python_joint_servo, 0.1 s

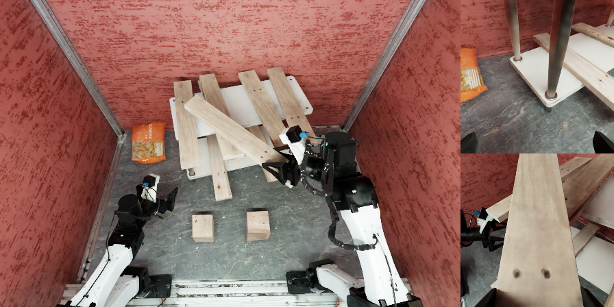R joints 10 66 84 -45 -46 -10, 272 -136 417, 49 80 -33, 81 -57 -16, 65. L joints -5 52 19 14 15 5, 312 230 181, 88 -36 -32, -37 -93 1, 93. Camera -99 -18 1005, 56 0 -83, -3 -100 -2
right.servo_j([0.167, 1.150, 1.465, -0.794, -0.795, -0.181])
right.gripper.move(0.065)
left.servo_j([-0.091, 0.912, 0.332, 0.239, 0.266, 0.084])
left.gripper.move(0.093)

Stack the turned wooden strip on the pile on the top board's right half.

right.servo_j([0.174, 1.214, 1.581, -0.739, -0.633, -0.144])
right.gripper.move(0.047)
left.servo_j([-0.359, 1.008, 0.382, 0.243, -0.127, -0.079])
